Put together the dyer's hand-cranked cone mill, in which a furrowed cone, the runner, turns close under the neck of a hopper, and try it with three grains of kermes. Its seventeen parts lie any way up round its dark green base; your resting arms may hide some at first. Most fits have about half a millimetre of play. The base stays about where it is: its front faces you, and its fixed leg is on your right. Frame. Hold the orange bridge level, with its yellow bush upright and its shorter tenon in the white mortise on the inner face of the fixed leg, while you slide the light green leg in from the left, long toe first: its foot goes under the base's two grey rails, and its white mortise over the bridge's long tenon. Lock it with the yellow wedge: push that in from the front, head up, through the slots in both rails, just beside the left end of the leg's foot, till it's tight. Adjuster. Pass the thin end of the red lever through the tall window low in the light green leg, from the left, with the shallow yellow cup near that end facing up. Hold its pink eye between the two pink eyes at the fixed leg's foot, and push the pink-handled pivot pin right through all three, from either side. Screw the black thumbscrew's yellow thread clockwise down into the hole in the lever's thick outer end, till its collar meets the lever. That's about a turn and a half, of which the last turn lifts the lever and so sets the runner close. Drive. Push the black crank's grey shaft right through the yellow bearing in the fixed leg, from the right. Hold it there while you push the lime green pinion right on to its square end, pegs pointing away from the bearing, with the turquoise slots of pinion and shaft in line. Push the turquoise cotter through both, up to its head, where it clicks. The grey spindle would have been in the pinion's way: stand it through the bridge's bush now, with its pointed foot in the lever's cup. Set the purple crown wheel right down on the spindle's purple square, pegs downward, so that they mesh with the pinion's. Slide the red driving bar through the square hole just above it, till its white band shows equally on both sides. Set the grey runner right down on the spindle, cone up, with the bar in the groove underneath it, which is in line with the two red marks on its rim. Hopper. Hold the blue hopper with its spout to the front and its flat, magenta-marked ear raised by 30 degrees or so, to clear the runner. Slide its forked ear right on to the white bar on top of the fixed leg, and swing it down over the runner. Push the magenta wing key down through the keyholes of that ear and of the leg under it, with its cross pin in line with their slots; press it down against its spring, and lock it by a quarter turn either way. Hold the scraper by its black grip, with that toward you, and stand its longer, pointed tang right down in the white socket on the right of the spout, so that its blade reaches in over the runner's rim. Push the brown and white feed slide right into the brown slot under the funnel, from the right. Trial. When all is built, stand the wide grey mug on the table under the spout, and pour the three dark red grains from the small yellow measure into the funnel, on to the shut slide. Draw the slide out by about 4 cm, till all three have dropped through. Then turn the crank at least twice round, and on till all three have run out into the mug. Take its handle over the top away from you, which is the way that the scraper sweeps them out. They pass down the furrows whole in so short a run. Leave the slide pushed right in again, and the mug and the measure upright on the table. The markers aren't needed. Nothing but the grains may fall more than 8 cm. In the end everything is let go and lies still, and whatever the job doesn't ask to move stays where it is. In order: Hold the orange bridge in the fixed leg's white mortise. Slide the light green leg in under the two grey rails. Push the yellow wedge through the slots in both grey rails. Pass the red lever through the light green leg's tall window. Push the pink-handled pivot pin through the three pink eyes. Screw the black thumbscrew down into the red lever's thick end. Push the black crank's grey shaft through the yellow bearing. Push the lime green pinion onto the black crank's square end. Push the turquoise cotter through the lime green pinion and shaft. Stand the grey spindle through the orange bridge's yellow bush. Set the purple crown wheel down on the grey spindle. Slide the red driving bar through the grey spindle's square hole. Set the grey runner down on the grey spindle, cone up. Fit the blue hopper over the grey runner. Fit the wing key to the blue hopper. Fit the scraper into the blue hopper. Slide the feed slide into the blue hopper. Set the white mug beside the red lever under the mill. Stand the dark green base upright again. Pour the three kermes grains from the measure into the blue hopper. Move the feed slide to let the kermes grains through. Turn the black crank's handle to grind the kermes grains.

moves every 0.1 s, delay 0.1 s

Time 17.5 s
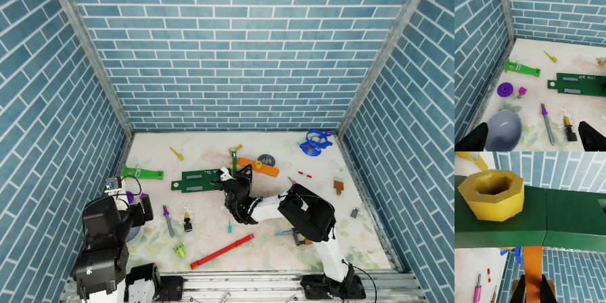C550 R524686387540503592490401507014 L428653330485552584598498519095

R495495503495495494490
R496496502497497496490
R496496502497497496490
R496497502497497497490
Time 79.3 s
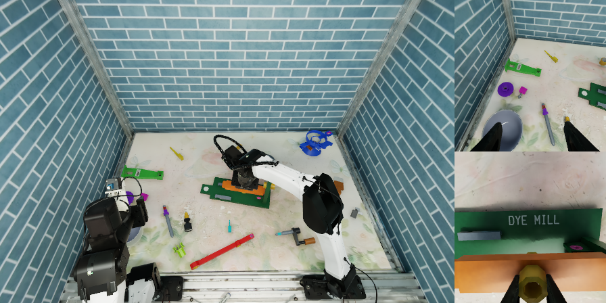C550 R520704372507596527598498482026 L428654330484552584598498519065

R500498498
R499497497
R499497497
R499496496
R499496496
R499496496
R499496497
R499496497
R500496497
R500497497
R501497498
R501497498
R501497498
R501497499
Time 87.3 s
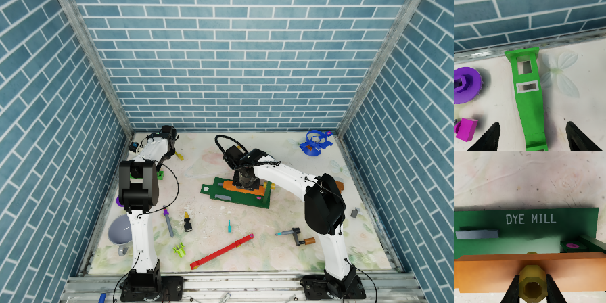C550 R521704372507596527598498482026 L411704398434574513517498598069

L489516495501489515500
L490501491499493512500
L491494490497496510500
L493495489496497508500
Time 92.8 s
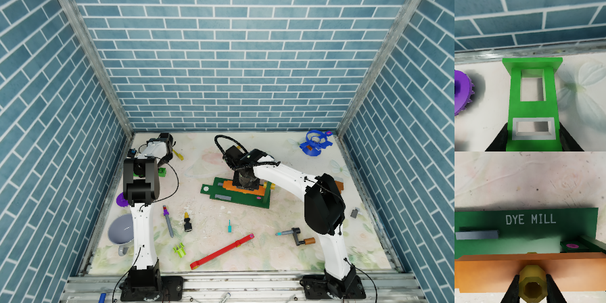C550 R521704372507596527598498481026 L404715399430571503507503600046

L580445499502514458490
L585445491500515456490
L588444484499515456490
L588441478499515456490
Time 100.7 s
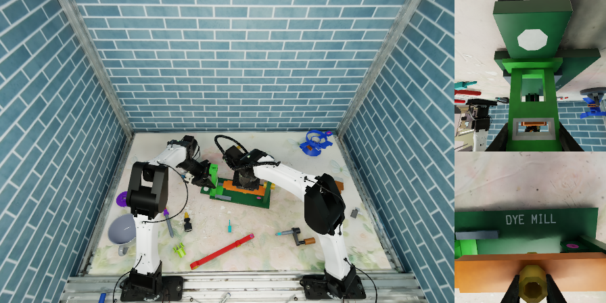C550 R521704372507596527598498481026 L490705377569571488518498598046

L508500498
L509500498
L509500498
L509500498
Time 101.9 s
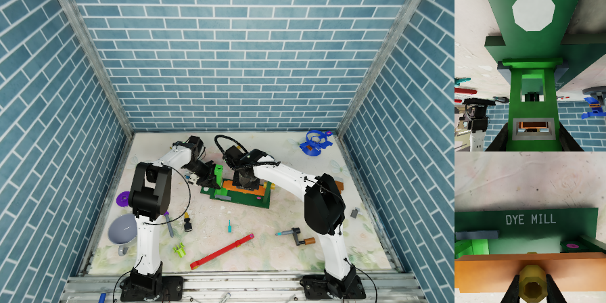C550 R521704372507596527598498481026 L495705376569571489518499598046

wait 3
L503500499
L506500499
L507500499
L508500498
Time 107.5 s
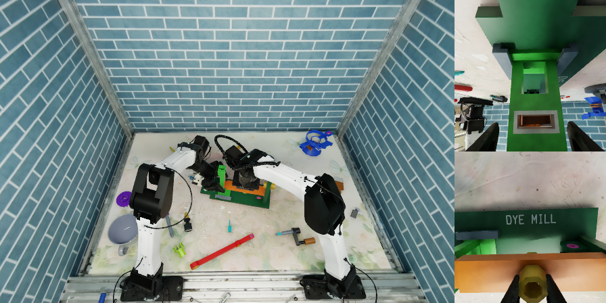C550 R521704372507596527598498481026 L499704375568572490516499599072

L498504501
L499503500
L499503500
L500503501
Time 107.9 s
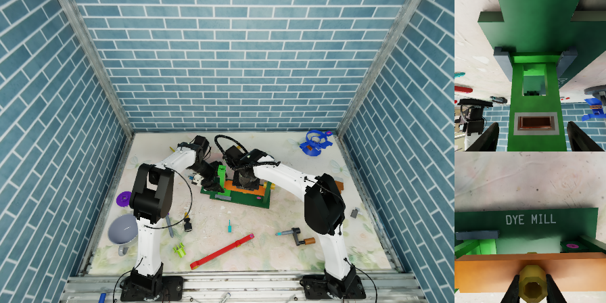C550 R521704372507596527598498481026 L499704375567573490516499599072

L500502501
hold
hold
L500498501
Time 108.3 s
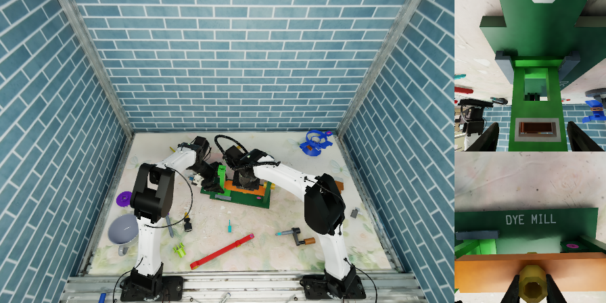C550 R521704372507596527598498481026 L499705375567573489516500599072

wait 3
L496497502
L493496503
L483491504501501499500
L477487503502502499500
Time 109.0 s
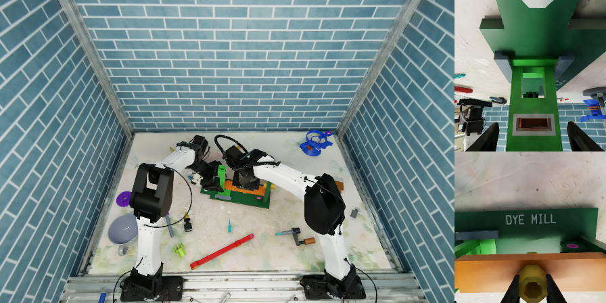C550 R521704372507596527598498481026 L498704376567573490515500599072

L465484500507508497500
L457481497512513496500
L449477491521521493500
L446472488528528490500
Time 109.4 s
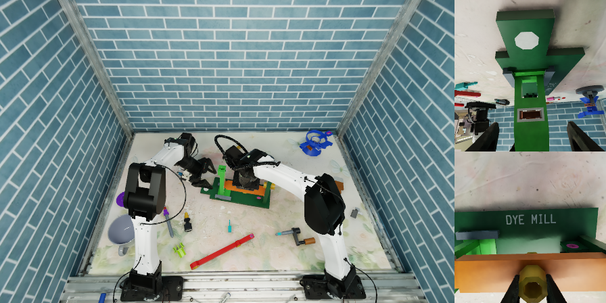C550 R521704372507596527598498481026 L485702379567574492519493598072

L446467482536533489460
L449466478540536488460
L457467475543537488460
L464471474543537488467
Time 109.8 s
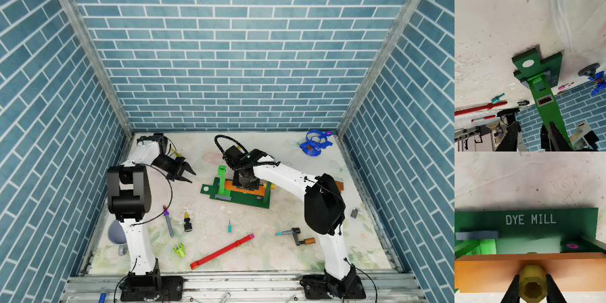C550 R521704372507596527598498481026 L464696377571570497540463583028

L482481479543538489476
L496487486543538490500
L517496496543539490500
L531504504542540490500
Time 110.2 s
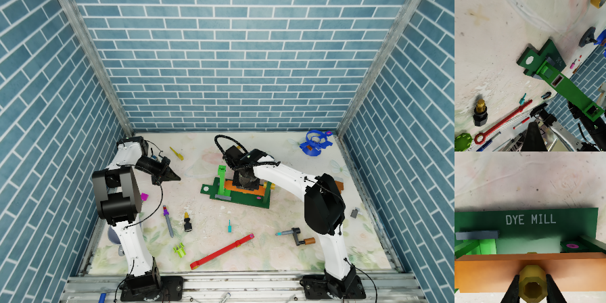C550 R521704372507596527598498481026 L453693374575566500557436552000

L540512509541540490500
L544519514542539489500
L543519517543537488500
L542517519545536487500
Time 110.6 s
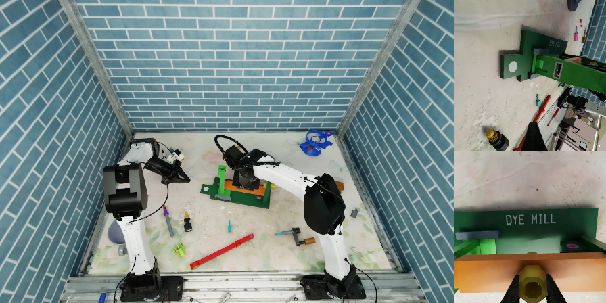C550 R521704372507596527598498481026 L463698374579561491561421496000

L543516518546535486500
L545517516546535486500
L546517513545534485500
L546517511544533484500
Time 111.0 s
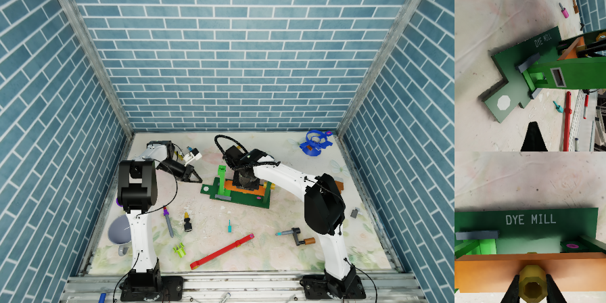C550 R521704372507596527598498481026 L473705377580558486547425454000

L542515509539529484500
L539513506535525485500
L531508505526517487500
L525504504519511490500
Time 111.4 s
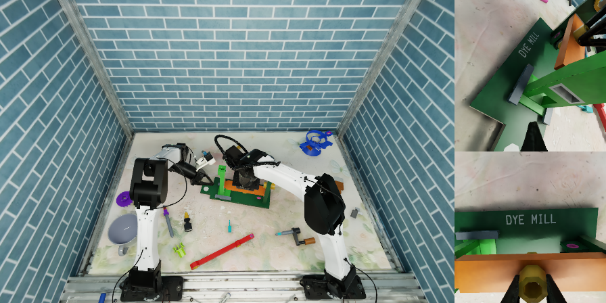C550 R521704372507596527598498481026 L486713379581555481518445418000

L518501503512506492500
L514501500507504493500
L511501497504503494500
L510501496502503494500
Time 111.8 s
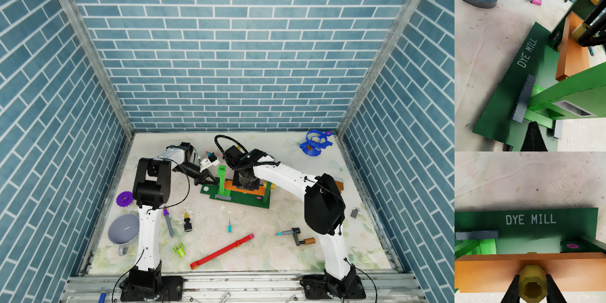C550 R521704372507596527598498481026 L489714381582554482511455411000

L509501495501502494500
L509500495501502494500
L509500495501502495500
L509499494500502495500
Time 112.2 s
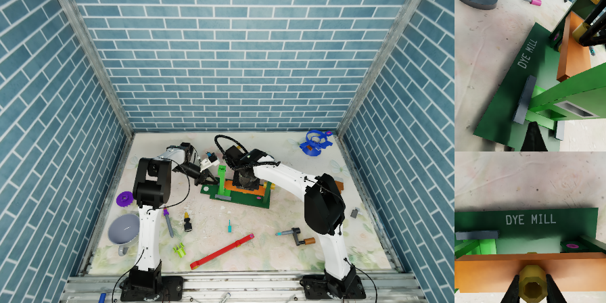C550 R521704372507596527598498481026 L489715381582554483510456411000

L507499495500502496500
L505499497500501497500
L502500499
hold
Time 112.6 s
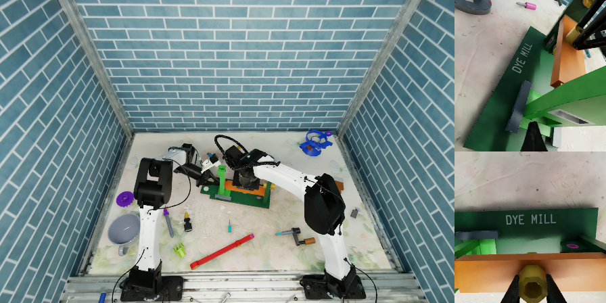C550 R521704372507596527598498481026 L492714380584551481507456411000

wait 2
L500501500
L501501500
L504501499
L506500499
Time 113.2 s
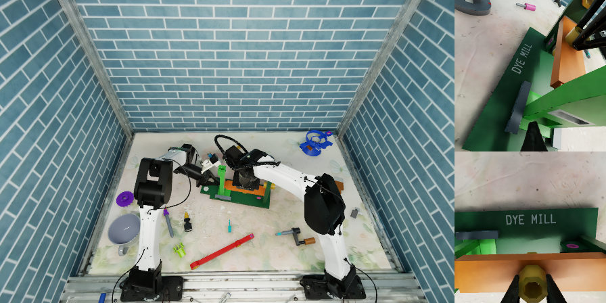C550 R521704372507596527598498481026 L492714380584550481507456411000

L508500498
L509499499
L509498499
L511497498
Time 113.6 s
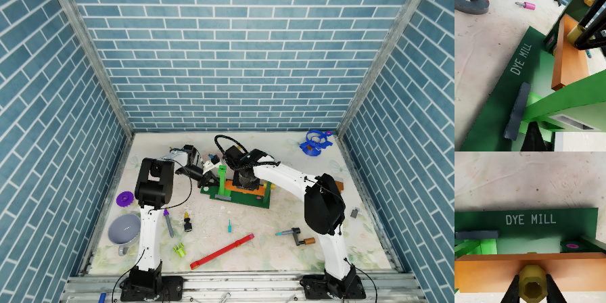C550 R521704372507596527598498481026 L493716379584550481507456411000

L513495498
L515494497
L516493497
L517492496
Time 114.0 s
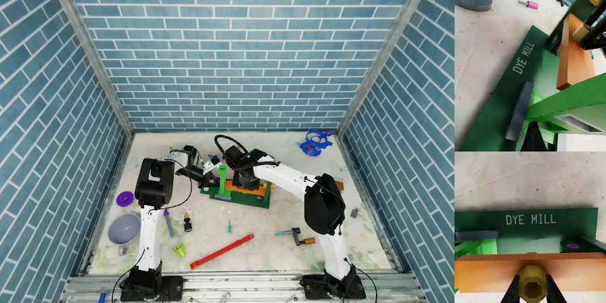C550 R521704372507596527598498481026 L493717380585550482509454411000

L516491496
L500500500500500500500
L500500500
hold
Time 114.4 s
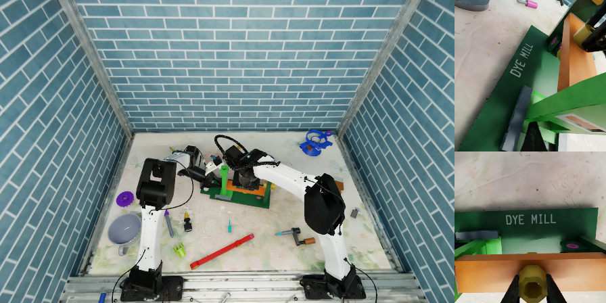C550 R521704372507596527598498481026 L495717379584551482508454411000

hold
L494494501
L488489503
L483484504
L482479505
L484482505
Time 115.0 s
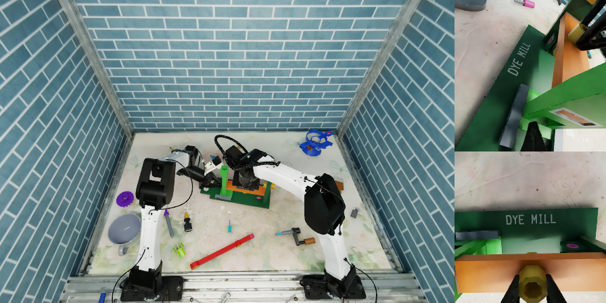C550 R521704372507596527598498481026 L494716379584550481507455411000

L490487502
L495491500
L497491502
L497491503
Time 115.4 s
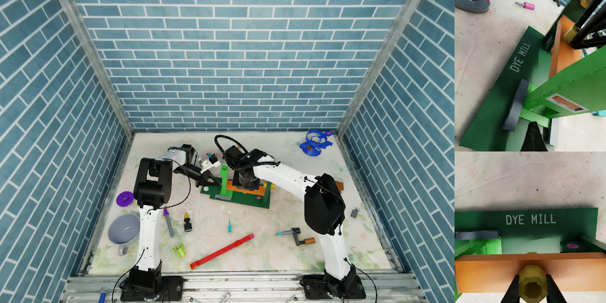C550 R521704372507596527598498481026 L491714379584550480507454411000

L498491503
L498493503
L498494503
L498495502
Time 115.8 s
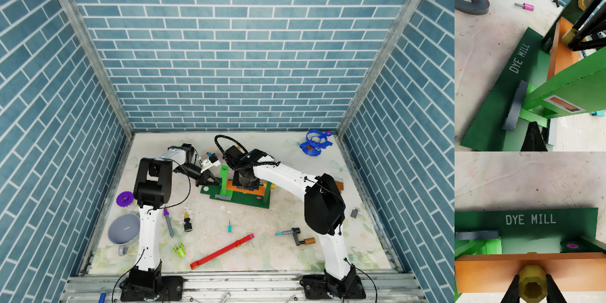C550 R521704372507596527598498481026 L491713379584550480507454412000

L498496502
L499497501
L500497501
L500497501
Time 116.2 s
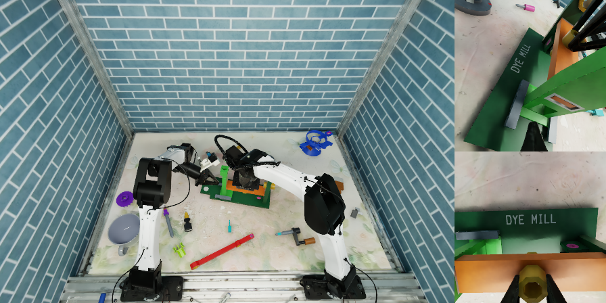C550 R521704372507596527598498481026 L490713380584550481507454412000

L500497501
L500498501
L500498501
L500498501
L500498500
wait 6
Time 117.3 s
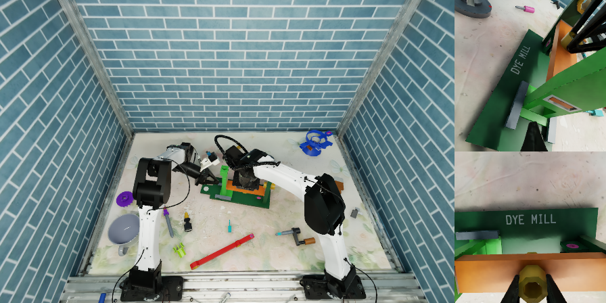C550 R521704372507596527598498481026 L491712380584550481507454411000

hold
R500500500499499500527
R500500500500499500527
R501499500500499499519
R507500497499500497500
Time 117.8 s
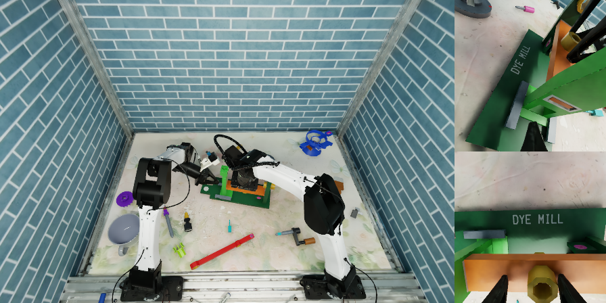C550 R518704372504596528598501482051 L491712380584550481507454411000

R507500497499500497500
R507500497499500497500
R507500497499500497500
R507500497499500497500
R507500497499500497500
R507500497499500497500
R506500497499500497500
R506500498499500497500
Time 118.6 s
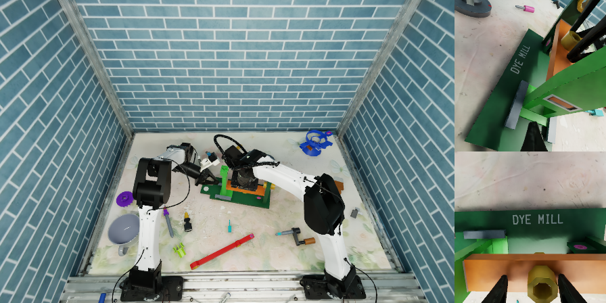C550 R519704372504596528598501482051 L490712380584550481507454411000

R504500498
R503499499
hold
hold
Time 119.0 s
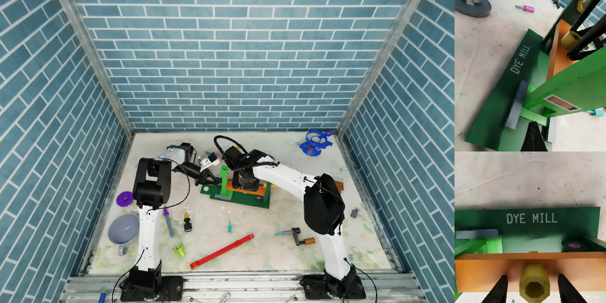C550 R520704372507596527598498482051 L490712380584550481507454411000

hold
R499496500 L497499503499497503537
R498493500 L494497505498496506537
R498482498 L483492513496490513525
R498472496500499502500 L472489520495485520500
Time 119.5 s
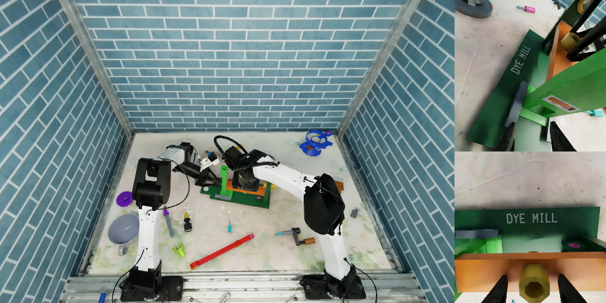C550 R521704371508596526598497482051 L490711380584552482509454412036

R501454497501498505500 L458482528495476527500
R499437503503496509500 L449476533496470531500
R505418504505493515500 L442471534496465532500
R512403503506491518500 L438469536497461532500
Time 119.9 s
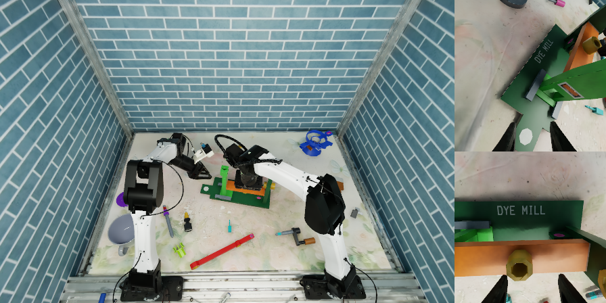C550 R524698369510597521598493484051 L479704387573568497536457417036

R522398498508489519500 L435468532497457530500
R525401494509487518500 L432466527498454528500
R536415489510487513500 L431462524501452524500
R544426488511488509500 L431456525504451522500
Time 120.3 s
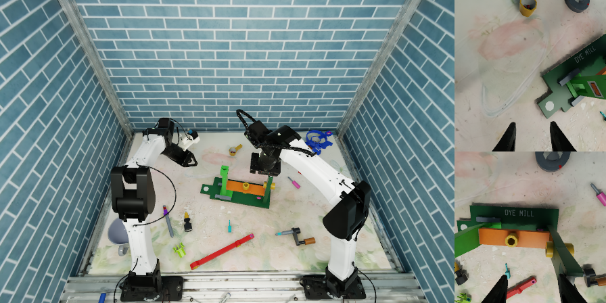C550 R534673369498597525599505490051 L463693395549585519574471439036

R553436486512490505500 L438464525506450520500
R558441484514492503500 L445473526506450518500
R560448478514492500500 L460501529505449517500
R561453474515493498500 L471521536506447516500
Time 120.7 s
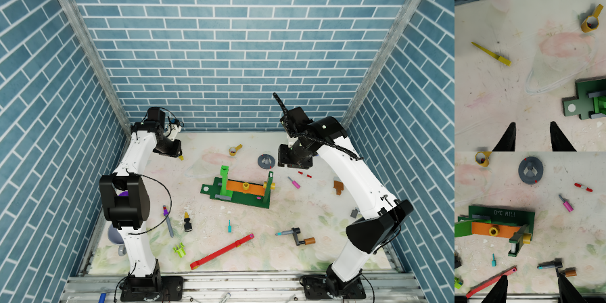C550 R555656365496595532600506495051 L447683399521591537596488476036

R558457468515493495500 L487540542509447515500
R557459464515493493500 L498560544511447513500
R554465461517494492500 L503570540514447512500
R552470459518496492500 L503565536520447511500
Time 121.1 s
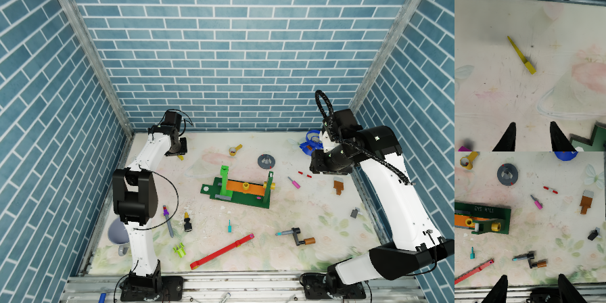C550 R577646353501592540600500497051 L448694408491590543598501518036

R543482462523499494500 L503548530526451510500
R535489469528501497500 L502536526529455510500
R526501481534504499500 L497521522526465509500
R520503495540505500500 L492512518521473508500
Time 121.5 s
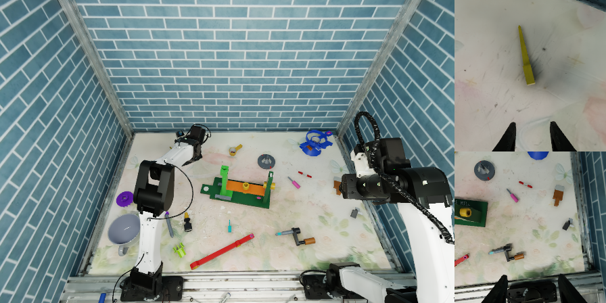C550 R594647334510587549599493492051 L454711413467582547584502554036

R513503508542504500500 L488504513515482507500
R510497516543504499500 L489501510511487506500
R505485523539501498500 L490503508507491506500
R502476525534499498500 L491505507505493505500
